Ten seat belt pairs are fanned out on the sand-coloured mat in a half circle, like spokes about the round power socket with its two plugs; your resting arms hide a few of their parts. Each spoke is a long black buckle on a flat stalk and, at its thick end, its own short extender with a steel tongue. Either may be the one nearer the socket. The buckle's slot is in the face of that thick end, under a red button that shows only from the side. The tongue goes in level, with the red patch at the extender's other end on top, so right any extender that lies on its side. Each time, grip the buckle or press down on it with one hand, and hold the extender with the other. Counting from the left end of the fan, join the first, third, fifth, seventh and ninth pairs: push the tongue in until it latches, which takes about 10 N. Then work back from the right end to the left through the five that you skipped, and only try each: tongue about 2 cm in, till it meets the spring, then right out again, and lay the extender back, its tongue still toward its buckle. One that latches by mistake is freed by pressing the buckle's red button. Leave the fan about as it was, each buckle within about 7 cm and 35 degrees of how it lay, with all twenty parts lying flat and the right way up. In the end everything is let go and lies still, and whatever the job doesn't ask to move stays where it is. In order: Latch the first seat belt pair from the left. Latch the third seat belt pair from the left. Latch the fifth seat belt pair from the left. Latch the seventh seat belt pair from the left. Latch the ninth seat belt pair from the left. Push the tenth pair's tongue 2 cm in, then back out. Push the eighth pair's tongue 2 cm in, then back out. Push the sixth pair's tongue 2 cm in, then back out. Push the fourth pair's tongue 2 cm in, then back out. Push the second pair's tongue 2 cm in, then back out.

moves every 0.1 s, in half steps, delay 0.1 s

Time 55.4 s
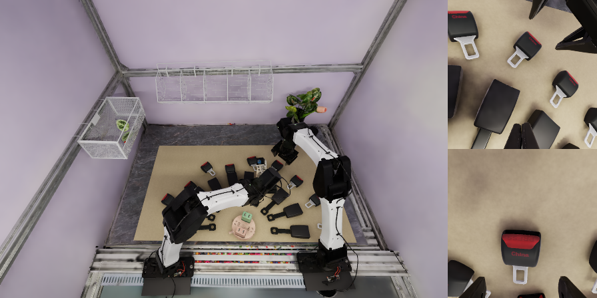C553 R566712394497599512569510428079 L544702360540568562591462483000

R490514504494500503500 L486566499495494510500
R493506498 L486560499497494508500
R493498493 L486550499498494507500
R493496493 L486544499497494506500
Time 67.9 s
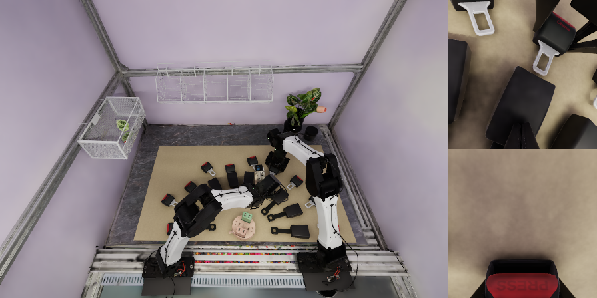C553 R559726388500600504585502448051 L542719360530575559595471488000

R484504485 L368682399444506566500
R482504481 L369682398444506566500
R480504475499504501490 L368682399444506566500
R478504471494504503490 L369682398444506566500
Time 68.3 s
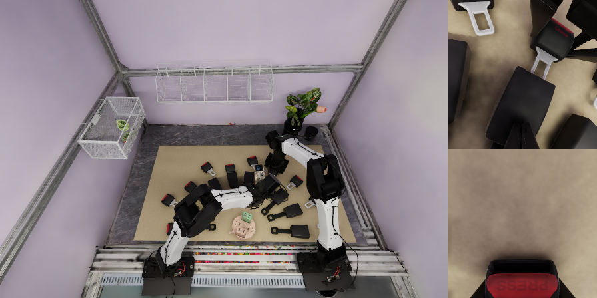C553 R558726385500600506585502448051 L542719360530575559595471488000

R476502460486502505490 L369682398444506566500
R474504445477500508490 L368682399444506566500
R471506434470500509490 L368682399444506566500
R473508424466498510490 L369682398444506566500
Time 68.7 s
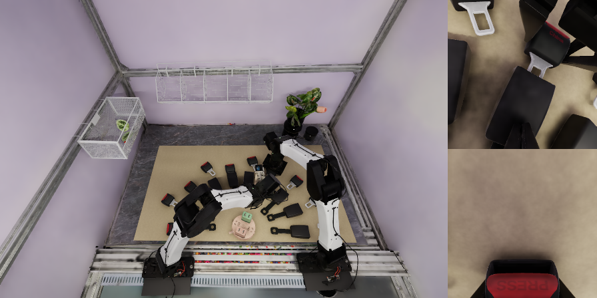C553 R555725383499600504585503448051 L542719360530575559595471488000

R475508420464498509490 L369682398444506566500
R470510415461496509490 L368682399444506566500
R472508414461496509490 L369682401444506566500
R471508410461496509490 L369682401444506566500
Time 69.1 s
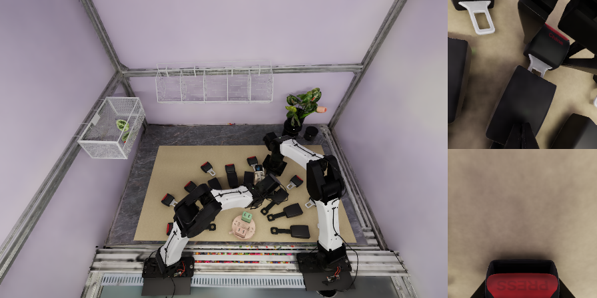C553 R554726382498600503585503447051 L542719360530575559595471488000

R468508396454496510490 L369682401444506566500
R467506386450496511490 L369682401444506566500
R464506370444496511490 L369682401444506566500
R458506356437496512490 L369682401444506566500
R453506341433494513490 L369682401444506566500
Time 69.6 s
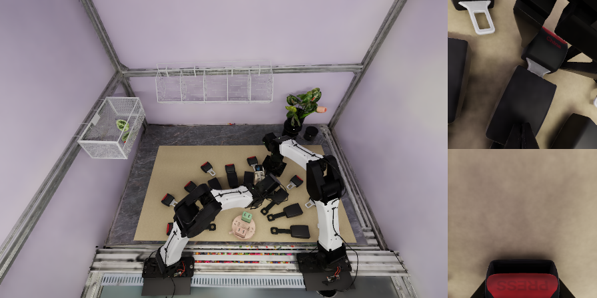C553 R554726381498600502585503447051 L542719360530575559595471488000

R450506326426494514490 L369682401444506566500
R448504318423494514490 L369682401444506566500
R445506306417494514490 L369682401444506566500
R450504309419494513490 L369682401444506566500
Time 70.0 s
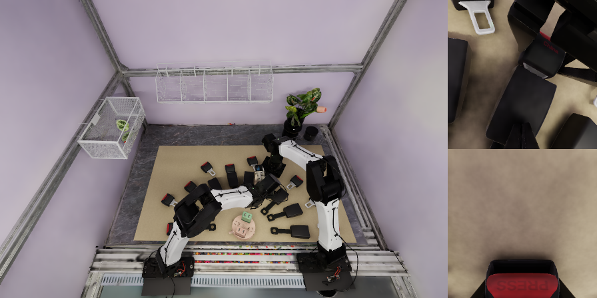C553 R553726379496600501585504447051 L542719360530575559595471488000

R449506307416494513490 L369682401444506566500
R451508313420492511490 L369682401444506566500
R453510320423492509490 L369682401444506566500
R471510374446494504490 L369682401444506566500
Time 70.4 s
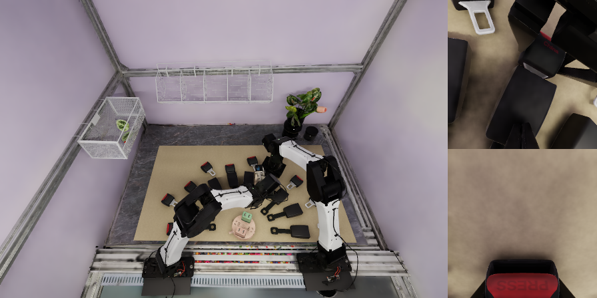C553 R553726379496600501585504447051 L542719360530575559595471488000

R487508427470494498490 L369682401444506566500
R510496499500500492490 L369682401444506566500
R533486568529506484490 L369682401444506566500
R532488561526508487490 L369682401444506566500
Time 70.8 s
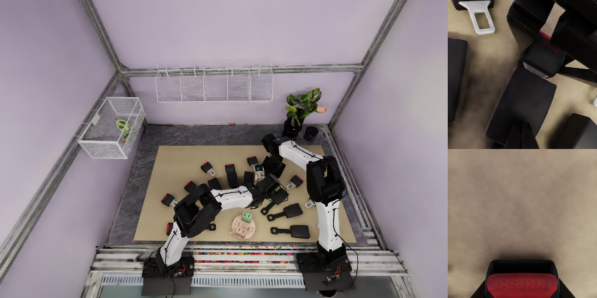C553 R553726380498600502585503448051 L542719360530575559595471488000

R528490553522508491490 L368682399444506566500
R519494529512506495490 L368682399444506566500
R511498506500504497490 L369682398444506566500
R506500500499502499490 L369682398444506566500
R503502497499502499490 L369682398444506566500
L368682399444506566500
R503502497 L368682399444506566500
R504500499 L368682399444506566500
R503502497 L368682399444506566500
R503502497 L369682398444506566500
R503500497 L369682398444506566500
R503502497 L369682398444506566500
L368682399444506566500
L368682399444506566500
L368682399444506566500
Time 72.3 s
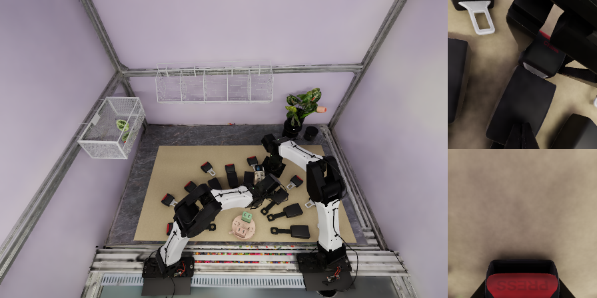C553 R553726380498600503585503448051 L542719360530575559595471488000

L369682398444506566500
R499500484492500500490 L368682399444506566500
R495500472486498502490 L368682399444506566500
R489500453477498505490 L368682399444506566500
R483500434470496506490 L368682399444506566500
R479500419463496510490 L368682399444506566500
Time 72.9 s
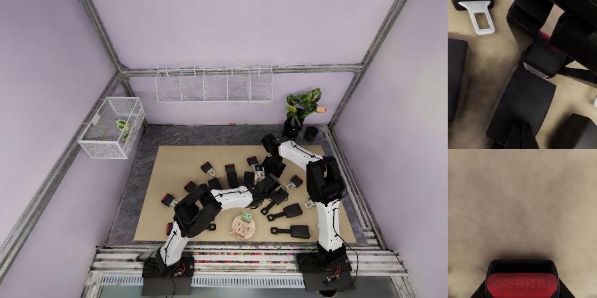C553 R553726380498600502585503447051 L542719360530575559595471488000

R475500403457496510490 L368682399444506566500
R470500386450494511490 L368682399444506566500
R465500369442494513490 L368682399444506566500
R459500353434494515490 L369682401444506566500
R453500336427494516490 L369682398444506566500
R448500318422492518490 L368682399444506566500
R442500303414492520490 L369682398444506566500
R438500287407492521490 L368682399444506566500
R432500271400492522490 L369682401444506566500
R432502266397492522490 L369682401444506566500
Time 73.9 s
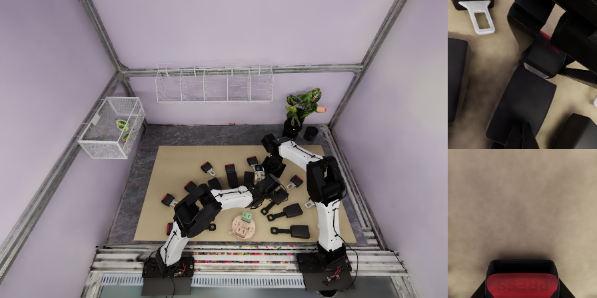C553 R553726379498600503584503446051 L542719360530575559595471488000

R429502260395492522490 L369682401444506566500
R431504264396490520490 L369682401444506566500
R433506270400490519490 L369682401444506566500
R446508316420488514490 L369682401444506566500
R458512358440488509490 L369682401444506566500
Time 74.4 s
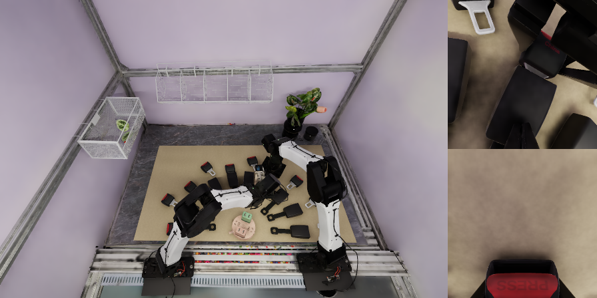C553 R553725379498600503584503446051 L542719360530575559595471488000

R489502453480494499490 L369682401444506566500
R520488545520502489490 L369682401444506566500
R522490553523502489490 L369682401444506566500
R525490562526504492490 L369682401444506566500
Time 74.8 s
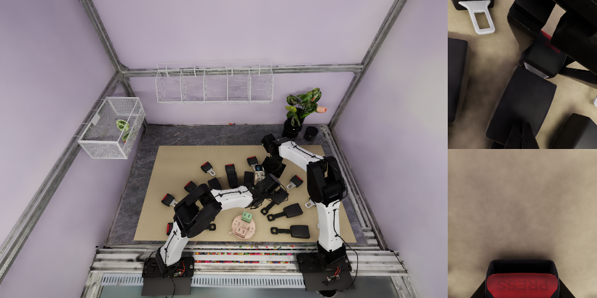C553 R553725380499600504584503446051 L542719360530575559595471488000

R514494539514502498490 L369682401444506566500
R508496517506500500490 L369682401444506566500
R501500504500500500490 L368682399444506566500
R493504493497498503490 L369682401444506566500
R495504494 L369682401444506566500
R495502494 L371682399444506566500
R495502494 L369682401444506566500
R496502496 L369682401444506566500
R496504496 L369682401444506566500
R496504496 L368682399444506566500
R495502494 L369682401444506566500
R496502496 L371682399444506566500
R496502496 L371682399444506566500
R496502496 L369682401444506566500
R496502496 L369682401444506566500
R497502497 L369682398444506566500
R497502497 L369682398444506566500
R499502496 L369682401444506566500
R499502496 L369682401444506566500
L369682401444506566500
L369682398444506566500
L369682401444506566500
R497500511504500502526 L399642424459506549500
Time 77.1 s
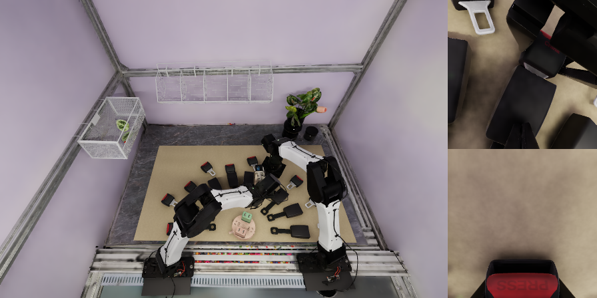C553 R553725380499600504585503447051 L542719360530575559595471488000

R493498525510502505526 L430602451475504534500
R495486527513502505520 L471530483492502512500
R495476530517500503500 L512466516510498490500
R493438531525500507500 L508444512507500490500
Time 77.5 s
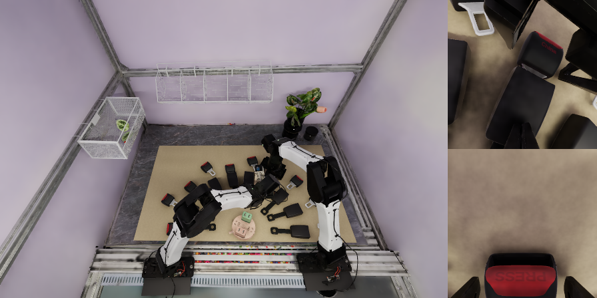C553 R552724379496600503584505447076 L542719360531574559595470488000

R493402531534500510500 L508418506509502489500
R498392527536502513500 L511404498510514490500
R503402521534504513500 L519386491514524492500
R528444498519510509500 L540388476520548498500
